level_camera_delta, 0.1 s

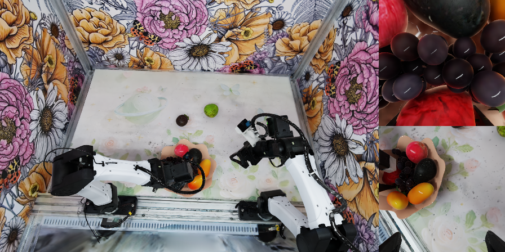R 207 789 363, -56 78 28, 68 24 69, 91. L -29 938 315, 23 90 36, 76 7 -65, 67. Camera 982, 2 86 51, 100 -2 0

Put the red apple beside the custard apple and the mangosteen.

R500500500500500500501 L495453498499500502480
